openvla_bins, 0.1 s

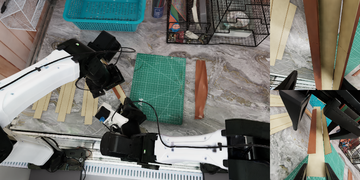R -35 47 635, -20 -72 67, 63 -62 -48, 29. L -85 -10 663, 20 31 93, 87 -49 -2, 64. Camera 721, -4 -36 -93

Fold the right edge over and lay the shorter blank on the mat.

128 128 128 122 117 132 0 129 128 130 132 135 125 187
